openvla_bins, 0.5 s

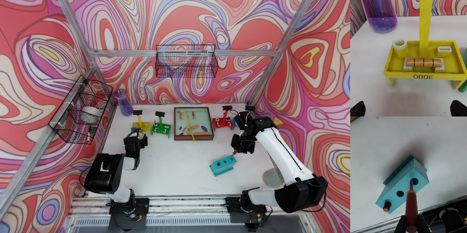R 322 177 748, 0 60 80, 90 35 -25, 13. L -253 135 947, -17 -43 89, 99 -7 16, 92. Camera 885, -1 -64 -77

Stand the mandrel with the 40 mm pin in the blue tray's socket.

128 129 131 128 128 128 22 128 128 128 128 128 128 255
